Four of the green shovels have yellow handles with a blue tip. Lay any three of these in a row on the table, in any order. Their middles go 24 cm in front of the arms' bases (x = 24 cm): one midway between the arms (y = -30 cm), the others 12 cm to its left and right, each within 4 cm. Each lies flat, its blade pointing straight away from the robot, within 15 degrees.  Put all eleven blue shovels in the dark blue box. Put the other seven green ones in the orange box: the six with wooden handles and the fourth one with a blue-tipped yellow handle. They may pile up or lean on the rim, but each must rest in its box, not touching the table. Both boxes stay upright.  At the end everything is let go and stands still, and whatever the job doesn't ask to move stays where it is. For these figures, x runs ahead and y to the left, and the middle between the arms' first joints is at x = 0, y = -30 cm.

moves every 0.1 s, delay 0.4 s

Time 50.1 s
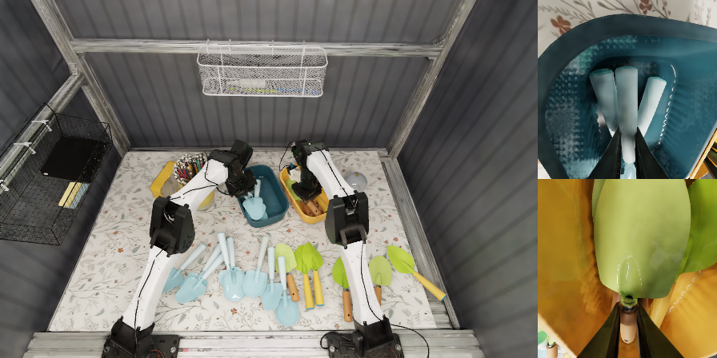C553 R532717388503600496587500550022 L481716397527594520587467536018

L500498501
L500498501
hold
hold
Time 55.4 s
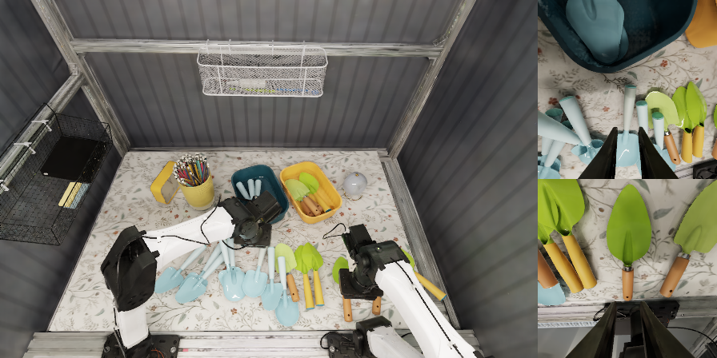C553 R555706305498600503600502494035 L491705342515596524599487490029

R498519508503499501500 L500536497501500503500
R498515506 L499533501500499502500
R499510504501499500500 L497525502
R499508501 L497519502
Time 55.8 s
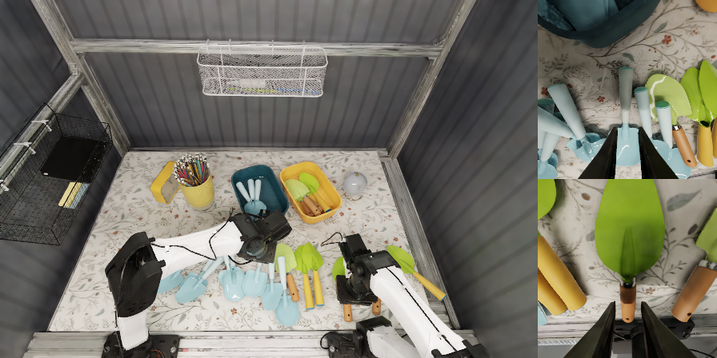C553 R555717305497600503600503493036 L493709334508596525599496484029

R499505502 L495516500499498501500
R499503502 L493514500499498502500
R499501503 L493512499499498502500
R499501503 L493508499
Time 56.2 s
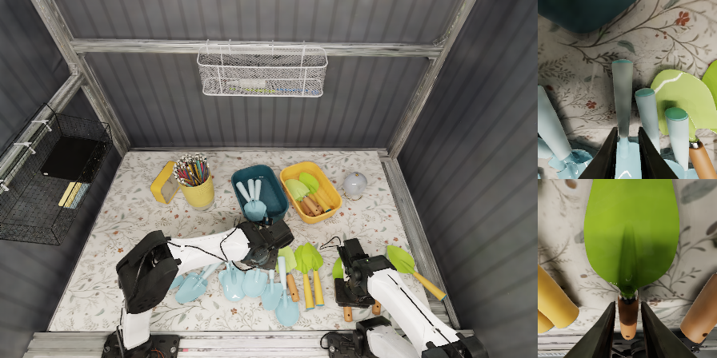C553 R555723305497600503600503493036 L493719333505597525598499482029

R499501503 L493507499
R500501502 L493507499
L493507499
L493507499
